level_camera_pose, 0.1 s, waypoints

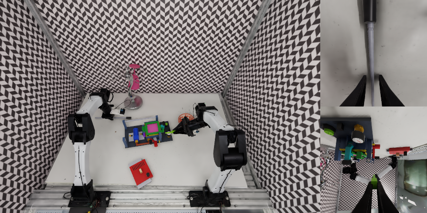R 80 727 415, -87 49 -7, 11 6 -99, 11. L -351 863 607, 7 99 10, -1 10 -100, 27. Camera 880, -1 77 63, 100 1 0
R520682354413549493511506401011 L412716402507599510499510400027

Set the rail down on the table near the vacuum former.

R520682354413549493512506401000 L412716402507599510499510400017
